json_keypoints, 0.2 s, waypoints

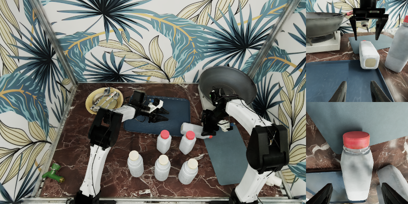R 357 -214 88, 5 27 -96, -99 16 0, 77. L 427 -26 84, -18 -97 -15, -98 18 1, 39. Camera -97 51 884, 61 -1 -79, 0 -100 1
{"right": {"points": [351.4, -246.6, 203.2, 404.9, -222.2, 87.9, 308.9, -206.3, 87.7]}, "left": {"points": [448.4, 90.2, 102.1, 397.6, -21.1, 84.7, 455.6, -31.8, 84.1]}}

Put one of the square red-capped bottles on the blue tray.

{"right": {"points": [353.7, -239.5, 175.3, 405.8, -215.1, 59.1, 309.0, -199.5, 60.3]}, "left": {"points": [447.5, 90.2, 102.6, 377.9, -18.1, 85.9, 475.7, -35.3, 85.1]}}
